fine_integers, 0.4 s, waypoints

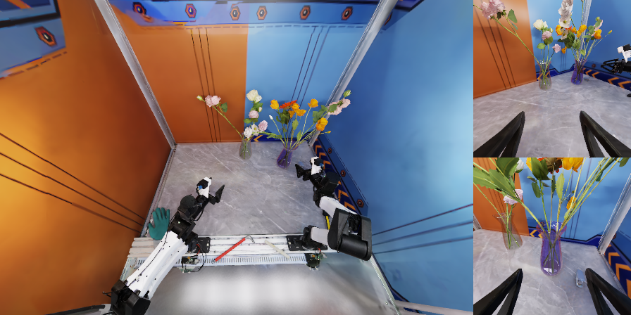R 369 -340 203, 97 24 -7, 25 -97 2, 93. L 236 161 233, 84 -55 -3, -55 -84 0, 79. Camera -133 59 878, 64 -1 -77, -2 -100 -1
36871,-33959,20345,-21729,-2888,-20269,9306,23618,16087,23300,19291,-5730,18655,7917

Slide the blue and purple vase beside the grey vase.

36862,-33751,19592,-21968,-2833,-19777,9284,23618,16088,23324,19285,-5730,18661,8016
